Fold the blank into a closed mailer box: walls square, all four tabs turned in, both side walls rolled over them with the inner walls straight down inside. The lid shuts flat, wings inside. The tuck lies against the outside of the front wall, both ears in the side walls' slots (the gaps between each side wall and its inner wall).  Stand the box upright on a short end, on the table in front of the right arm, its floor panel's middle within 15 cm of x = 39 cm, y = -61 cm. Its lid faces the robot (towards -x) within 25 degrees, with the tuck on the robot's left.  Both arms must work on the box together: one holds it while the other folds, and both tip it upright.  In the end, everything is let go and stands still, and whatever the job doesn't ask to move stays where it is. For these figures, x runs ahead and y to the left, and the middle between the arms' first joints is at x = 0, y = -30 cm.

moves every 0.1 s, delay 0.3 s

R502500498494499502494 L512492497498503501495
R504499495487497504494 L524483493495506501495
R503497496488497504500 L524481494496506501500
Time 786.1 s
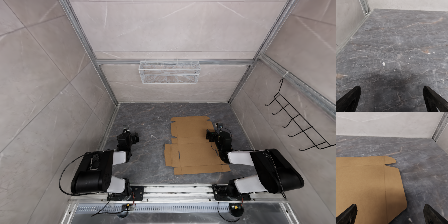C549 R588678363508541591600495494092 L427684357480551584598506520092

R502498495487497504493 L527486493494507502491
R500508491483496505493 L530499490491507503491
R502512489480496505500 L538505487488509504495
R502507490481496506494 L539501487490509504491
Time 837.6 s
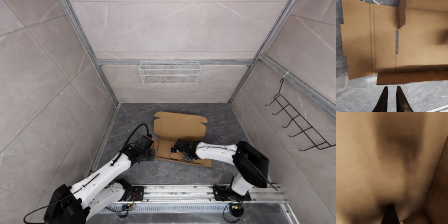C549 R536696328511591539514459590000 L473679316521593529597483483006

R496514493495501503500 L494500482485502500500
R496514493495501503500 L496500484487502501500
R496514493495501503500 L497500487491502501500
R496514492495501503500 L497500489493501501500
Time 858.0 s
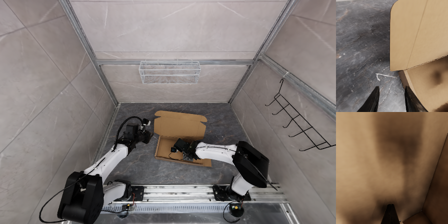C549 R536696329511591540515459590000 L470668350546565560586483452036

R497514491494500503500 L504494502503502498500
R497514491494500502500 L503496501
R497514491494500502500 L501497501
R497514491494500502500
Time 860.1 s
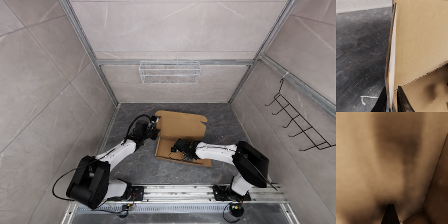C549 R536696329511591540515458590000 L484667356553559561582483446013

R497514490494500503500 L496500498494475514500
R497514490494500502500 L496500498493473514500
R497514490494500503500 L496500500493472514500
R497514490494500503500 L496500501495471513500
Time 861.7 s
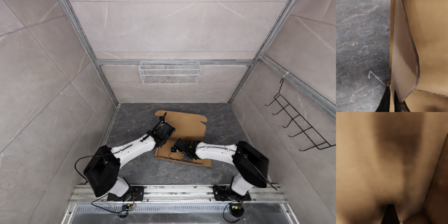C549 R536696329511591540515458590000 L488667354493573568600508502006

R497514490494500503500
R497514490494500502500
R497514490494500503500
R497514490494500503500
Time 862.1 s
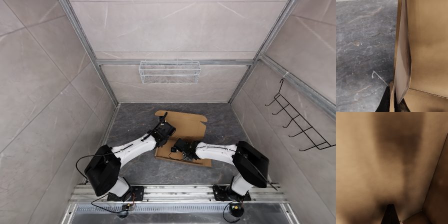C549 R536696329511591540515458590000 L487667354489572569599511504005

R497514490494500503500
R497499490494500503500 L501499500500500499519
R497484490494500502500 L501500500500500499519
R497469490494500503500 L500500500500500499511
R496467492495500503500
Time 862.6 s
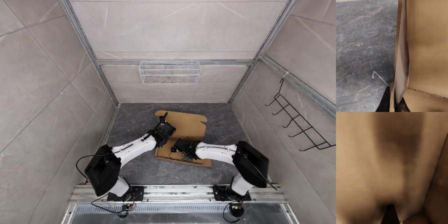C549 R536696329511591540515458590000 L487667354489572569599511504010

R495454497499502505500 L501495488500505497500
R495444499501503506500 L502490477499510495500
R495443500502504506500 L502488471499513494500
R499455495501511508500 L505492474497518499500
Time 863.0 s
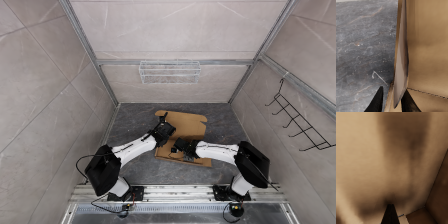C549 R536693326512593534514465593000 L487667354489572569599511505024

R505471489499519510500 L506502481495522506500
R509482484497524512500 L507512483493525512500
R508484484498527514500 L506516483492527515500
R508485484498529515500 L506514483493528515500
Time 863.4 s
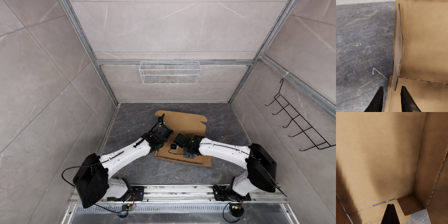C549 R535682326510594533519465592000 L487662348498571570600507495024

R508486484498530515500 L506512483493529515500
R507487485498530515500 L505512482493529515494
R507487484499530515500 L505511482493529515494
R506487485499530515500 L505511482493529515494
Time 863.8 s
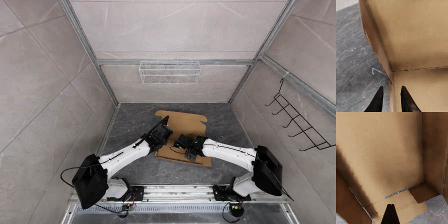C549 R539682321510596527543472586000 L489665346504575566594520472024

R506487485499530516500 L505511482493529515500
R505487486499530516500 L505510482493529515500
R505487486499530516500 L506510483493529515500
R504487487499530515500 L507509483493529515495
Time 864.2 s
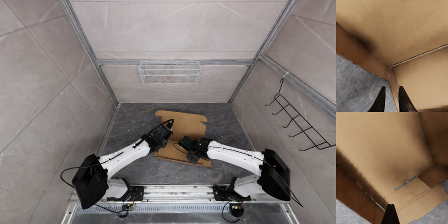C549 R542682316507597521566480572000 L490667343507580560580531449017

R504488487498530515500 L508508484493529514495
R505489487498531515500 L509508485493529514495
R505489487498531515500 L509509485493528514500
R505489487499530515500 L508509485492528514500
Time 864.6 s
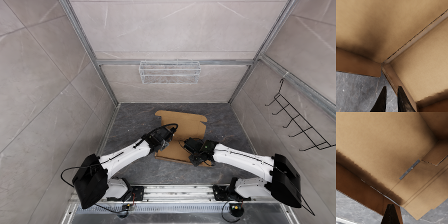C549 R545682311502599517585489552000 L491669339508584554560539430013

R504489488499530516500 L508509485492528514500
R504489488499530516500 L507509485492529514500
R503489488499530516500 L507509484492529514500
R502489489499530515500 L507510483492529514500
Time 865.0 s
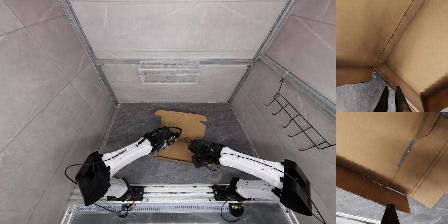C549 R549682306496599514596500527000 L492671337508588547535542416009

R503490489498530515500 L507509483492528514500
R500490493499522512500 L505522485493524512492
R497490497501514509500 L504533487493519509492
R495490501502508506500 L502545489494513505500
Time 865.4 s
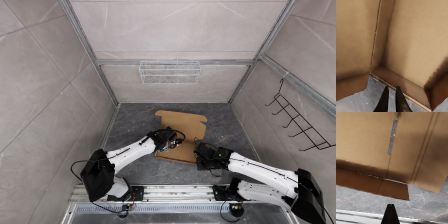C549 R552682301490599512599510500000 L494673334505591541507541409009

R496491502502505505500 L501549490495508502500
R496491503503504505500 L502544492497505499500
R496491503503503505500 L506534495498504497500
R496491502503502504500 L507527497499503496500
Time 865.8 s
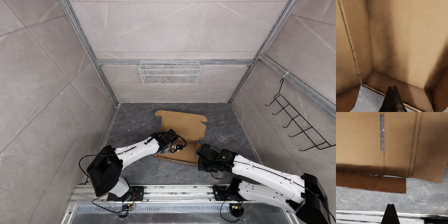C549 R553682299487598512598515486000 L494682332501593537488536408000

R497494502502501503500 L507523497499503496500
R498496502 L504521495498503497500
R498497502 L503516494497503498500
R498498502 L503515493497503498500
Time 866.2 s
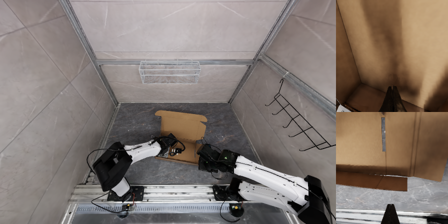C549 R552680299484598514597518483000 L494692332500593536486536408000

R498498502 L502515492497503498500
R498498502 L500517491496503499500
R499498501 L499519490496502499500
R499498501 L498522489495502500500
